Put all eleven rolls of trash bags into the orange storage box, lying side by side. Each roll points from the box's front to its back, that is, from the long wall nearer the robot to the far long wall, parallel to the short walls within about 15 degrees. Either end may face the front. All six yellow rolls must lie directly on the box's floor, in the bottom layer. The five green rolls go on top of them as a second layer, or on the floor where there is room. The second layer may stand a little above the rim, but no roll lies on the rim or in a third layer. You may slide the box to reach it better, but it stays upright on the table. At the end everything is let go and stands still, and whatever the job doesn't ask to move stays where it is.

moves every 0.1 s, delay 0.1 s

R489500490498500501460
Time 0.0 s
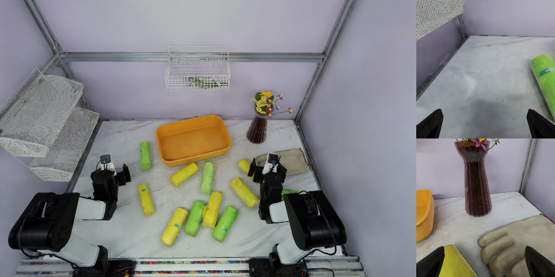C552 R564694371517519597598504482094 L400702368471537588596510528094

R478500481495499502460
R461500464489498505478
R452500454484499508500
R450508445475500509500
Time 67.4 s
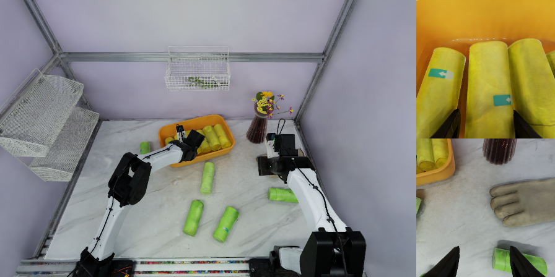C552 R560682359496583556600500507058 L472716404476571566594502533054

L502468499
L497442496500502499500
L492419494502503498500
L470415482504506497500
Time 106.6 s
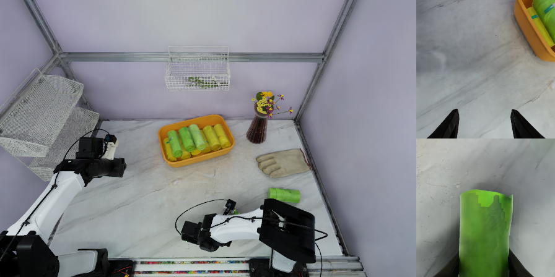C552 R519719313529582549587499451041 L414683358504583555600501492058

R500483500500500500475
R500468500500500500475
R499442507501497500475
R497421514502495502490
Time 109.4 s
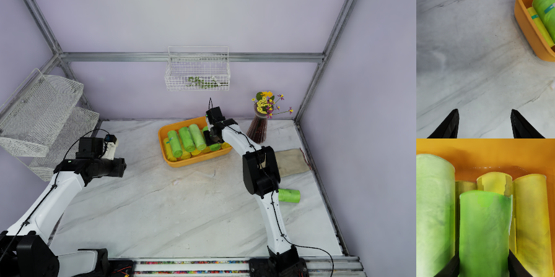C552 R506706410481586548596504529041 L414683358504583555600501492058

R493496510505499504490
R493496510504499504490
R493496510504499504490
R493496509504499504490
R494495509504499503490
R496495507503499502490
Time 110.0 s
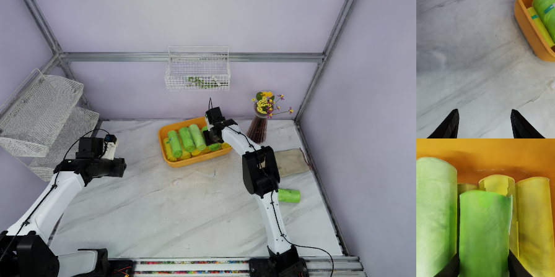C552 R505706411480585549595506530041 L414683358504583555600501492058

R498495505503500501490
R499495504
R500495503
R500495502
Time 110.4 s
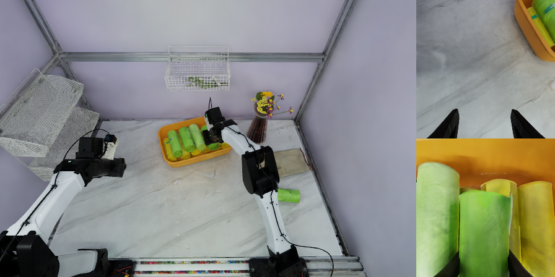C552 R504706412478584550595507530041 L414683358504583555600501492058

R500495502
R500496501
R500496501
R501496501
R500496501
R500497500
R500497500
R500497500
R500497500
R500497500
R500497500
R500497500
R500497500
R500497500500500501517
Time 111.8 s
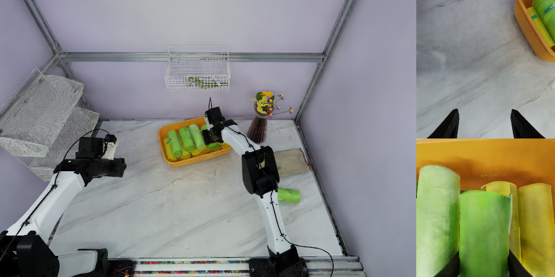C552 R504706413478583551595507530041 L414683358504583555600501492058

R500497500500500501517
R500496500500500501514
R500495500
R502482500
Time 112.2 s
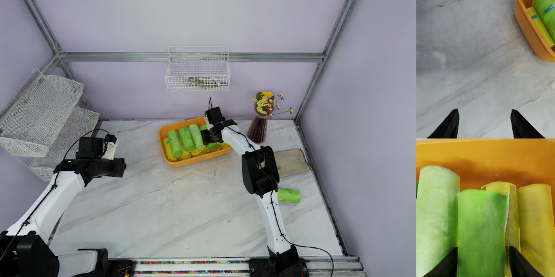C552 R504706413478583551595507530056 L414683358504583555600501492058

R503469500
R508448497500504500500
R513434491498509500500
R530438473497519501500
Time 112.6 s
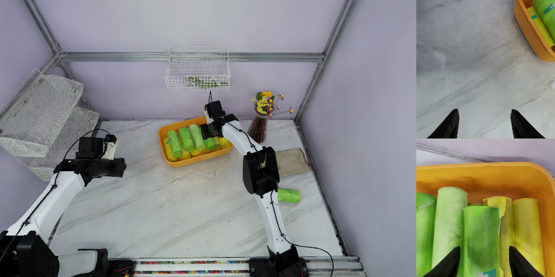C552 R503695415477581554595507530056 L414683358504583555600501492058

R544446456496528502500
R559473439494537503519
R564490438496543504519
R566505442497548505510
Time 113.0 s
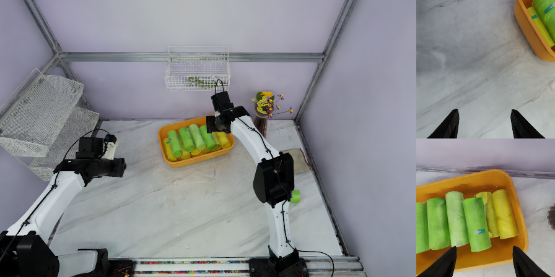C552 R517675399490581558599510502074 L414683358504583555600501492058

R564509448499552505500
R563508451502553506500
R563506450503554506500
R564505446502555505500
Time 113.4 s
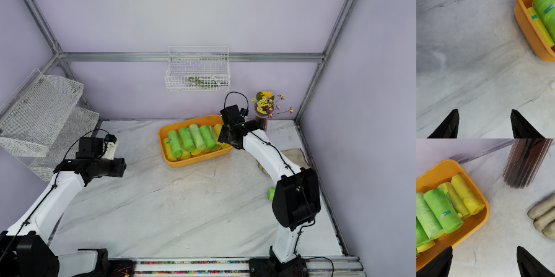C552 R532676385511581558592515463075 L414683358504583555600501492058

R565505444502555504500
R568512438500555504500
R570519432498555503500
R568530431497552502500
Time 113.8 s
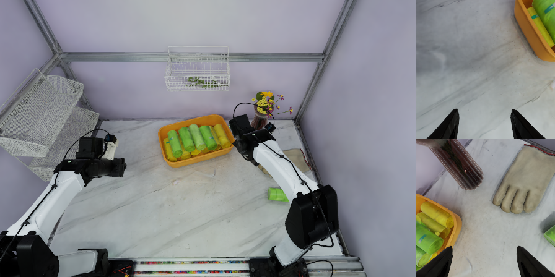C552 R551675368534580549556525421075 L414683358504583555600501492058

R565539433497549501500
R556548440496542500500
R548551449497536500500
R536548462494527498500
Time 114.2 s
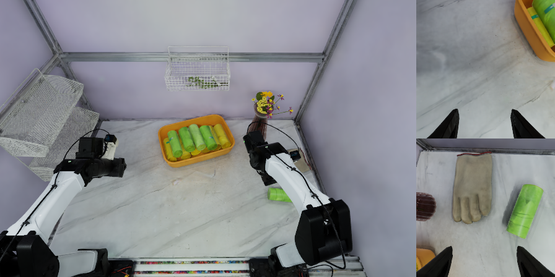C552 R567685353546583532520525405075 L414683358504583555600501492058

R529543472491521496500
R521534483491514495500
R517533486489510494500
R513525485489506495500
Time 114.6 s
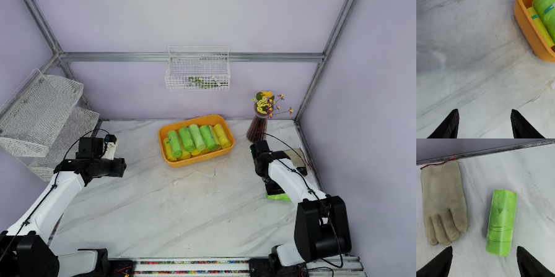C552 R574697348551584519500522402075 L414683358504583555600501492058

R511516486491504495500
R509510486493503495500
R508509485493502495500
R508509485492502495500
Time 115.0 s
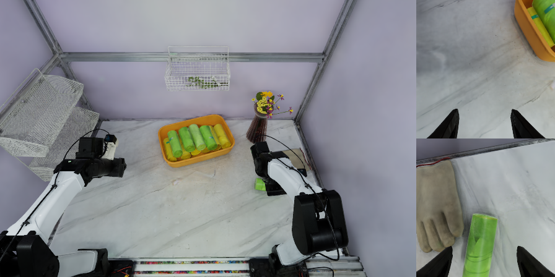C552 R575699348551584517498521402075 L414683358504583555600501492058

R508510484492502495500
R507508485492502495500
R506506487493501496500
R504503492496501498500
